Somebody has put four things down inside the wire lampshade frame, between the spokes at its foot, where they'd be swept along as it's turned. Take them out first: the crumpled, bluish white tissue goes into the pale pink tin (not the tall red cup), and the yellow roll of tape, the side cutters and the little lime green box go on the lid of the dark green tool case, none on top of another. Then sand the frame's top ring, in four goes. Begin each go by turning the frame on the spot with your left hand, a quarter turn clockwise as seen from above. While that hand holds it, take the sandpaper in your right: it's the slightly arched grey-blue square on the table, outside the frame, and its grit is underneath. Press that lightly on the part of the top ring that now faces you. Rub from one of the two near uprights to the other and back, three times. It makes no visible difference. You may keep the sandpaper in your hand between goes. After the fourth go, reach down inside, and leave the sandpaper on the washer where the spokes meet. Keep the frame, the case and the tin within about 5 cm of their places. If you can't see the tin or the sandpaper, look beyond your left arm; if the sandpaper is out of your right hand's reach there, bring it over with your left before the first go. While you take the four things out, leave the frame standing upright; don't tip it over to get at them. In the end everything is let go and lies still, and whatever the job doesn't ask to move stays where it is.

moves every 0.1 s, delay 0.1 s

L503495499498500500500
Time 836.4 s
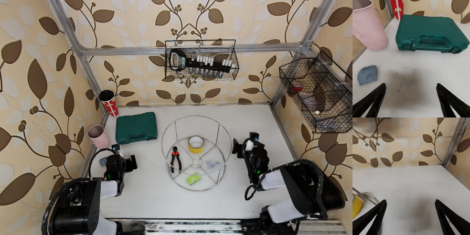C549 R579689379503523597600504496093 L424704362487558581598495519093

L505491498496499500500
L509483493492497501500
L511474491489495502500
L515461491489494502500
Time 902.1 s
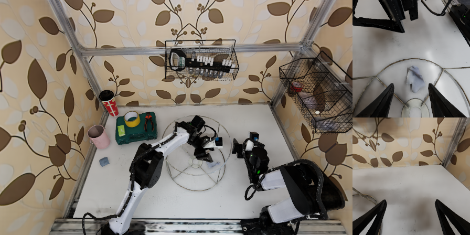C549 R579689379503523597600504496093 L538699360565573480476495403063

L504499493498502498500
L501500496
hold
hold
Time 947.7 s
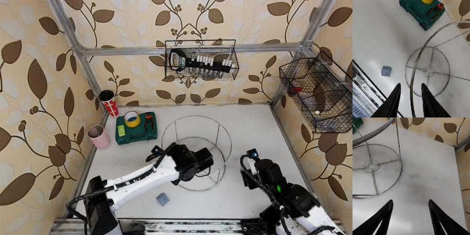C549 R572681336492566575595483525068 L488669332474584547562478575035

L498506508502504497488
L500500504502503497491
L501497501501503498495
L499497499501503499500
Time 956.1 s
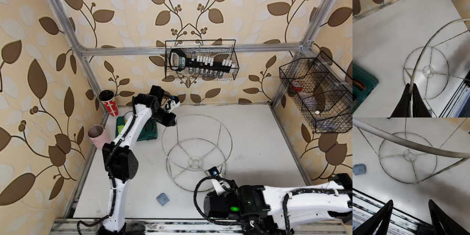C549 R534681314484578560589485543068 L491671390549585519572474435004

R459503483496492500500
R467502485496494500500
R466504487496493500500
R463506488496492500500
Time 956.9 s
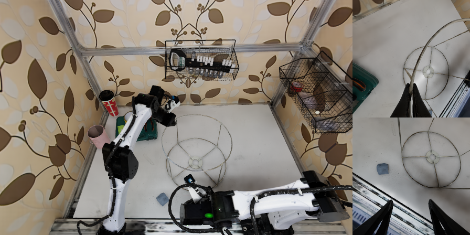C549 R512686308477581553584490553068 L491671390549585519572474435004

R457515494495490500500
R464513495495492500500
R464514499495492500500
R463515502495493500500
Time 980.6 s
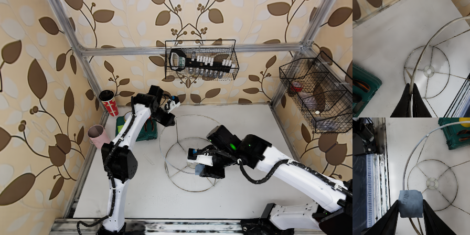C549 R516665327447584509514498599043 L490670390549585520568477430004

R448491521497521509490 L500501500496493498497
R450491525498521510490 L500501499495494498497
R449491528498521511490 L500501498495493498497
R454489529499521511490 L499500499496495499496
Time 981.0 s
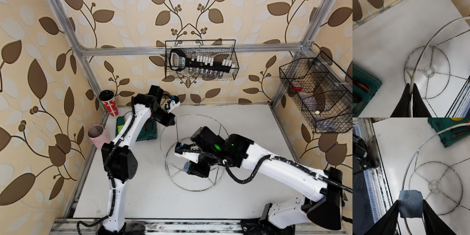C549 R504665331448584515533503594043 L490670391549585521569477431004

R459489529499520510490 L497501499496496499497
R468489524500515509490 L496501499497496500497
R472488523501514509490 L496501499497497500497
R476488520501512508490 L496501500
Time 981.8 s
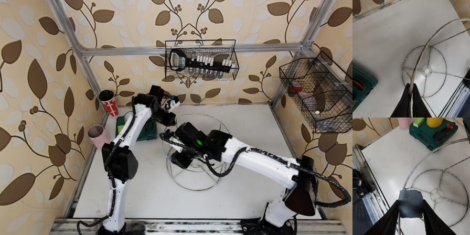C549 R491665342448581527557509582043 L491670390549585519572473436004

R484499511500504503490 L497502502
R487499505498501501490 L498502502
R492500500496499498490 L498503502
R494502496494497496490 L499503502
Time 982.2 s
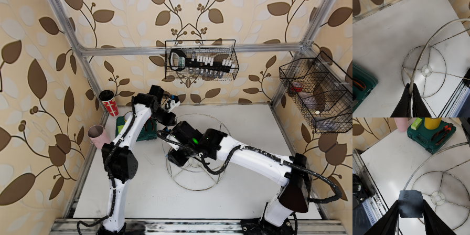C549 R489665344448581527558510581043 L491670390550585519571473435004

R496502495495497496490 L499503502
R496502495496498498490 L499504502
R496503495497498499490 L499504502
R496503495497498499490 L499504502
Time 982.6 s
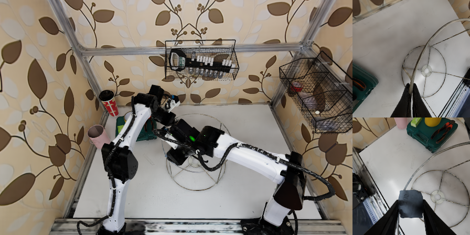C549 R488665344451583526559510580043 L491669390550584519571473435004

R500500500500500500490 L499503501
L499502502
L499501502
L499502502
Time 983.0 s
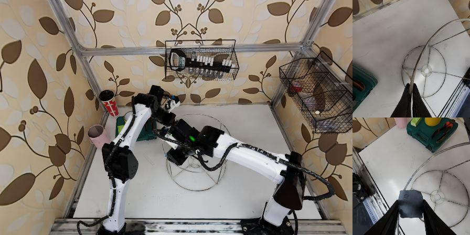C549 R488665344451583526559510580043 L491670390550585519571472435004

L499501501
L499501501
L499501501
L499501501
L499501502
L499501502
L499501501
L499501501
L499501501
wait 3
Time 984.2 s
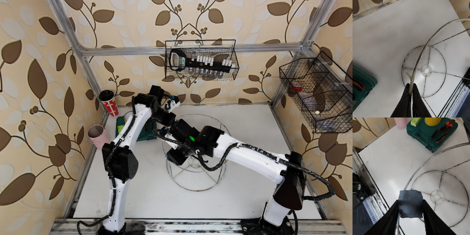C549 R488665344451583526559510580043 L491670390550585518571472436004

hold
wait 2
R505506487498496497490
R510515475496492494490
R515522463494489492490
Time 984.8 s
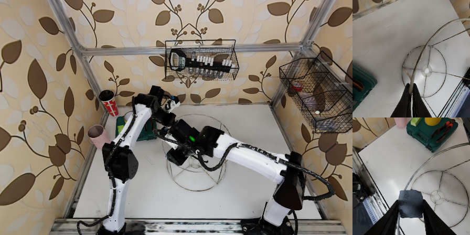C549 R488665344451583526559510581043 L491671390550585518571472436004

R516523461493488490490 L499498501
R525521455491482485490 L499498501
R534520451489475481490 L496498503
R545519449490470479490 L495498504
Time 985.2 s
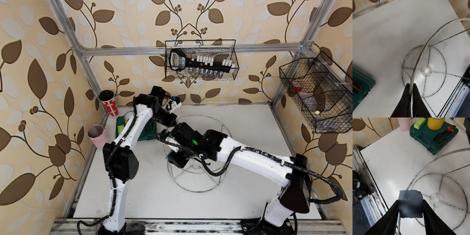C549 R489665342449582526553506585043 L492671389551585517570471435004

R554517448491467478490 L495498504
R559515453493468480490 L495498505
R560513460495469483490 L495498505
R559512465495471486490 L496498505
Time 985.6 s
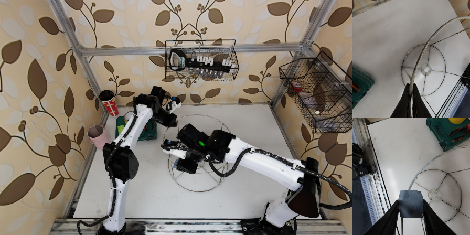C549 R498665333452587515529500596043 L492671388550585517571470436004

R558511469496473488490 L496497505503500501497
R556511472496473490490 L497497504503501500497
R553511474497472491490 L499497504503501500497
R551511478497471493490 L500497503503502500497
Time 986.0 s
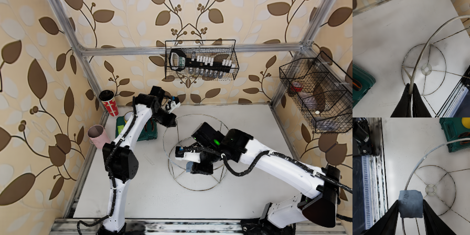C549 R510664330452588508507495600043 L491671389550585517572471437004

R548510480498469495490 L501497502503502500497
R547510483499468496490 L502497501
R546509485500468496490 L502497500
R545509489501468497490 L503498499
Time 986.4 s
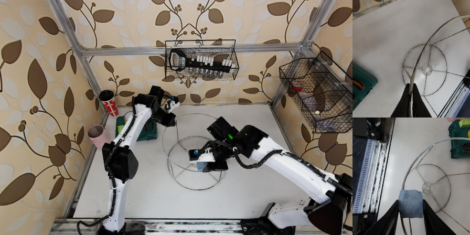C549 R520664331449586502483488598043 L490671390549585519572472437004

R545510493502469497490 L503498498
R541510497501474497490 L503498497
R535512497500478496490 L502499496
R529512498498482495490 L502500495
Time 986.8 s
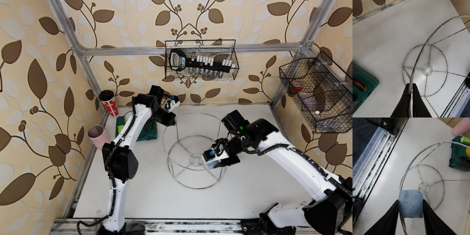C549 R529663335444583495460478589043 L490671391549585521572474436004

R525512497498487493490 L502500495
R523512500497493492490 L502499495
R524512502497498491490 L502500495
R523513504497502490490 L502500496
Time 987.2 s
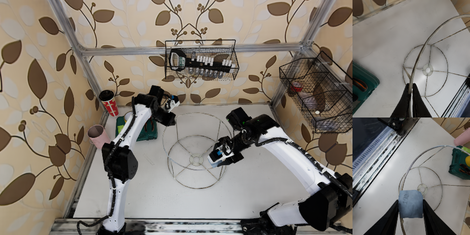C549 R531663336442581490452476585043 L490671391549585521572474436004

R523514505497503489490 L502500496
R522515507498504489490 L502500495
R521516508498504489490 L502500495
R519517506497505489490 L502500495
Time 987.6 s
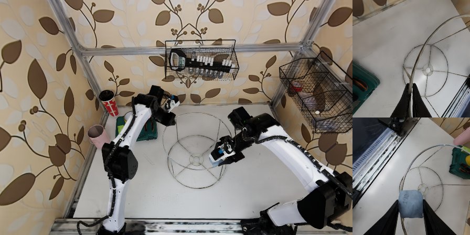C549 R532664337441580489453477585043 L490671391549585521573474436004

R516518503496506490490 L502500495
R516518503496505489490 L501500496
R516518504496505489490 L501500496
R516517504496505489490 L501500496
R516518504496505489490 L501500496
R500500500500500500490 L501500496
L500500496
L501500496
R503502500 L501500498
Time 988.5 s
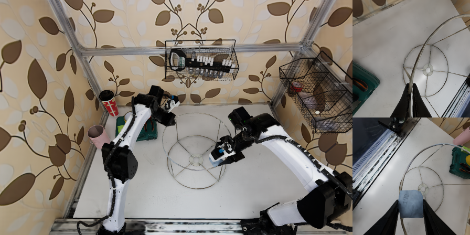C549 R532664336441580488454478586043 L490671391549585521571475435004

R503502501 L501501499498498499497
R503502501 L501500500498497499497
R502502501 L501501500498498499497
R502502501 L501501500498498499497
R502502501 L501501500498498499497
R502501501 L501500500498498499497
R502501501
hold
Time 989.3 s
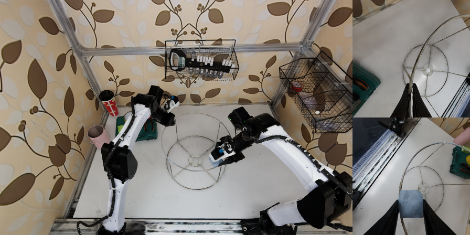C549 R532664336441580488454478586043 L490670391549585520571475434004

hold
L501502501
L501503500
L501504500
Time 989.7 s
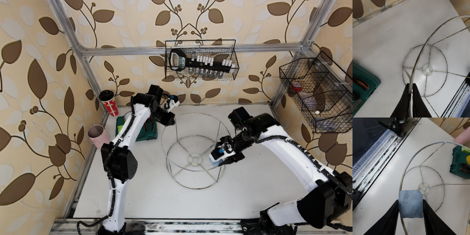C549 R532664336441580488454478586043 L490669391549585521571475434004

L501504500
L501504500
L501504500
L501504500
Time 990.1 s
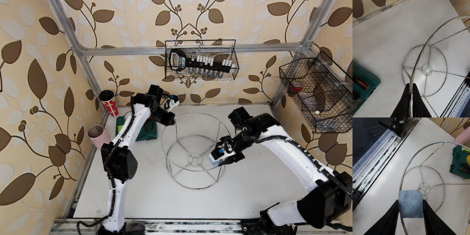C549 R532664336441580488454479586043 L490669391549585521572474435004

L501504500
L501504500
L501504500
L501503500
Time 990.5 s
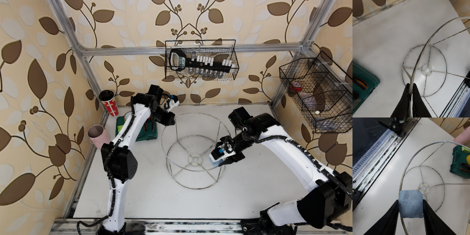C549 R533664336441580488454479586043 L490670391549585520572474436004

L500503500
L500502500
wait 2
R498495499499501501490
R497489498497501503490
R498489498495503505490
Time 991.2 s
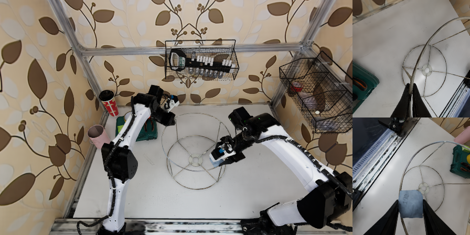C549 R533664336442580489454479586043 L490670391550585520572473436004

R498490498493505507490
R497490495490506510490
R495489492488506512490 L499498503
R494488489485507515490 L499498504
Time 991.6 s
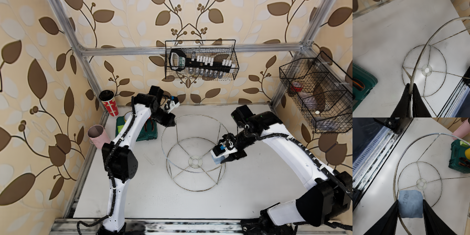C549 R535663339441581491459480589043 L490671389550585517571472435004

R493489487483508517490 L499498504
R493489486482508517490 L499497505503498501497
R492488486482507517490 L498497505503498501497
R493489485483507515490 L498497505503498501497
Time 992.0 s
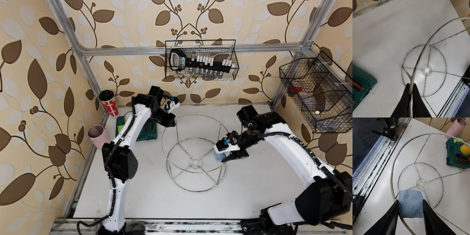C549 R537663341435575491469485594043 L490671389550585517570471435004

R494490485484506514490 L498497505503498501497
R494492485485505513490 L497497504503499502497
R495493485486504511490 L497497504502498502497
R494496485488503509490 L497497504
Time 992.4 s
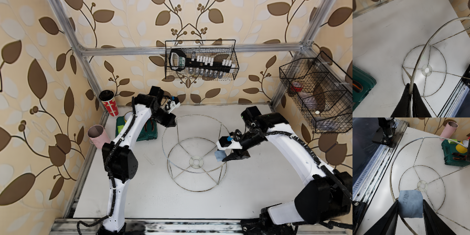C549 R538663341429569490477489597043 L491671389551584517570471435004

R494499485489502507490 L497497504
R494501485490501506490 L497497504
R494501485491500506490 L497498504
R494500486492500505490 L498498503
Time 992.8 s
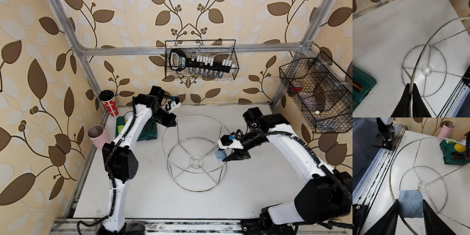C549 R538663341426567490480492598043 L491671389550585518570472435004

R494500486492499505490 L498498503
R494500486492499504490 L499499503
R495500485492499504490 L499500503
R495500485492499504490 L500501503
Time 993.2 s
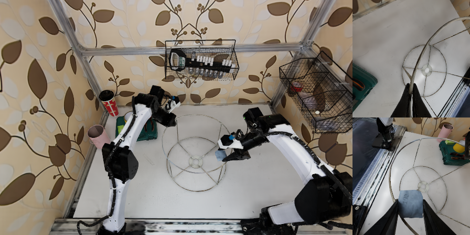C549 R538663341426566491480491598043 L491670389549585518571473435004

R495501485492499503490 L500501503
R495500486492499503490 L500501503
R495500486492499503490 L500501503
R496501486492499503490 L501501503
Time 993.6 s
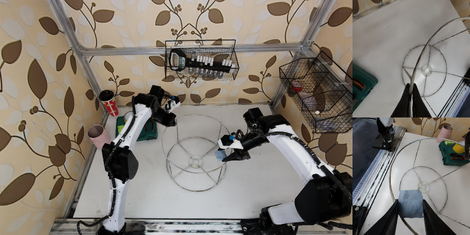C549 R538663341425566491480491598043 L491670389549585518571473435004

R496501486492499503490 L501501502
R496500486492499503490 L500501502
R496500485492499502490 L500501502
R496500486492499502490 L500501502
R496500486492499502490 L501501502
R496500486492499502490 L501501502
R496500485492499502490 L500501502
R496501486492499502490 L500501502
R496501486492499502490 L501501502
R496501486492499502490 L501501502
R496500485492499502490
R496500485492499502490
R495494488492499502490
R495488491492499502490
R495485487492497502490
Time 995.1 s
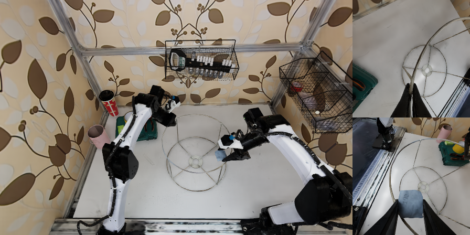C549 R538663341425566491481491598043 L491670390549585519571473435004

R494484482493495503490
R493484480496494504490 L499501493499504501497
R492485481499494505490 L499502488498506502497
R492485483500494505490 L500502488498506502497
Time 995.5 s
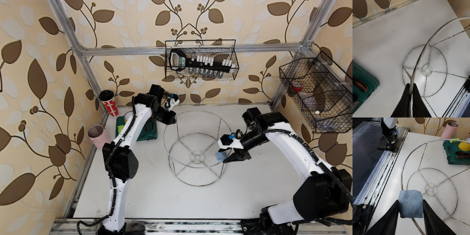C549 R538662339427566485478498598043 L491670393549584523574473439004

R492485483501493505490 L500502488498506502497
R493486482501493506490 L500502489498505502497
R493486483502494506490 L500502491499504501497
R494486486501496506490 L500500493
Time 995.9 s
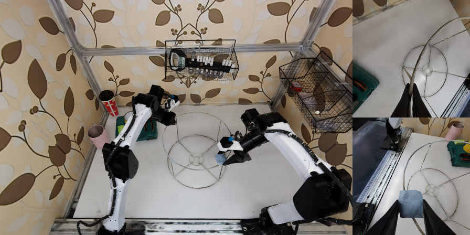C549 R538662336428566482474498596043 L491670391549585521573473437004

R494486487501497505490 L500500495
R494487488500497505490 L500497497
R494488489499497505490 L499496498
R494488489499498505490 L498497499
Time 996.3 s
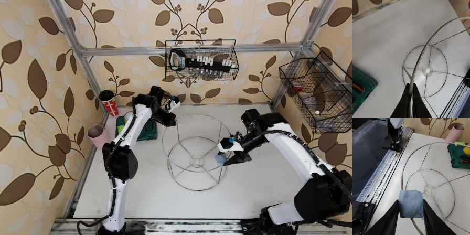C549 R537662336428567481472496596043 L491671390551584519570472435004

R495488491499498505490 L498497499
R495489494500499505490 L498497499
R496492497499500504490 L499497500
R496495500500500503490 L500498501
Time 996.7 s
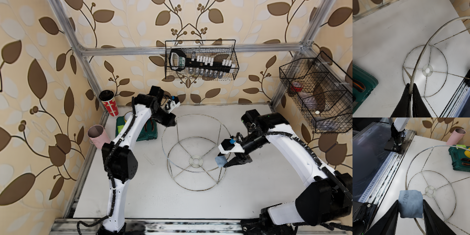C549 R537660333427565480470496595043 L491671390550585519571473435004

R498497501
R499498502
R500499502
R500499502
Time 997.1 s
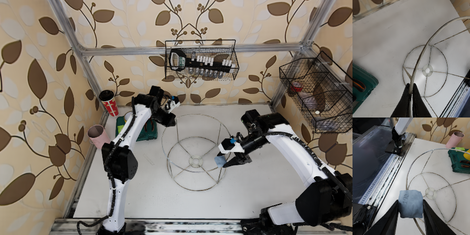C549 R536659333425563479470496595043 L490671390550585519571473435004

hold
hold
hold
hold
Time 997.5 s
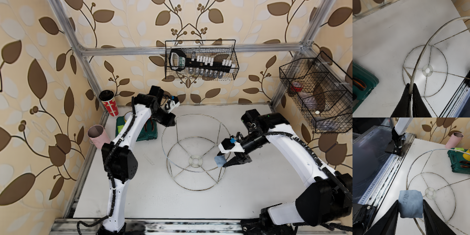C549 R536658333425563480470496595043 L490671390549585519572474436004

hold
hold
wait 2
R501504502
R502507503500499500490
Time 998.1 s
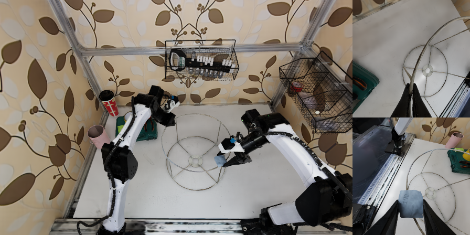C549 R536658333425563480470495595043 L490670390549585520572474436004

R503509503500498500490
R504510502
R504513502499497499490
R504515503498498499490
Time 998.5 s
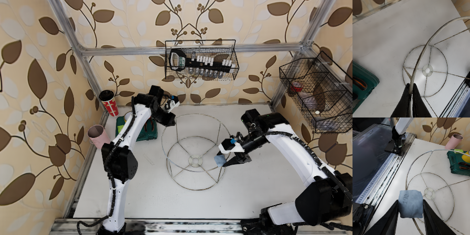C549 R536659333425563480469493595043 L490670390549585520572474436004

R504515502497498499490
R504514501497499499490
R504512500497499499490
R503510499497499499490
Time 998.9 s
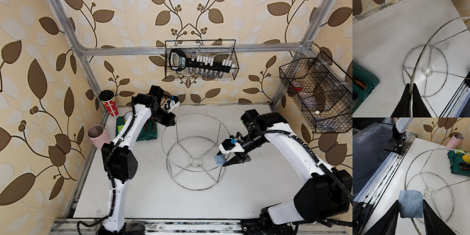C549 R536660334425563479467492594043 L490670390549585520572474436004

R503510499497500499490
R503510499496500499490
R503510499496500499490
R502508500497500499490
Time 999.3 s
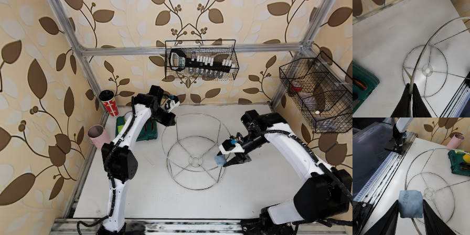C549 R537661334425563479467492594043 L490670390549585520572474435004

R501504499
R501502499
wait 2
R501502499
R501503499
R501503499
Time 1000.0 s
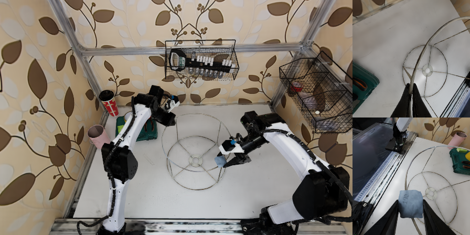C549 R537662334425563477467494594043 L490670390549585520572474435004

R501503499
R501503499
R501503499
R501503499
R501503499
R501503500
R501503500
R492503498495507497490
R483502497491514497490
